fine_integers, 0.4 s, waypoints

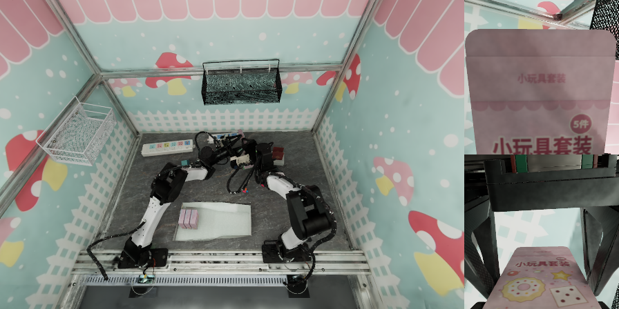R 444 -159 200, 90 37 -25, 14 30 94, 65. L 474 -143 190, 37 -89 28, 13 35 93, 65. Camera -152 -93 922, 60 0 -80, -3 -100 -2
44442,-15936,19985,9239,17822,11799,6496,47355,-14304,18989,12162,4116,1165,6507

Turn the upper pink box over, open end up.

44432,-15962,19911,9273,17815,11813,6372,47346,-14332,18914,12194,4120,1148,6066
